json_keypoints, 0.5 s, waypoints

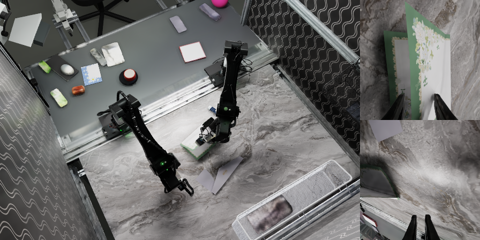R 318 -208 81, -20 36 -91, 8 -92 -38, 12. L 271 0 56, -13 -37 -92, -95 -23 23, 40. Camera 729 -393 1390, -40 22 -89, 49 87 0
{"right": {"points": [341.5, -250.8, 190.9, 316.8, -193.1, 87.4, 319.3, -222.3, 75.4]}, "left": {"points": [286.3, 44.8, 166.2, 242.4, -6.7, 62.7, 299.1, 6.7, 49.2]}}

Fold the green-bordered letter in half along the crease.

{"right": {"points": [341.5, -250.8, 191.1, 316.9, -193.5, 87.5, 319.3, -221.9, 75.8]}, "left": {"points": [283.7, 44.3, 135.1, 266.7, -5.4, 22.5, 329.9, 8.6, 25.4]}}
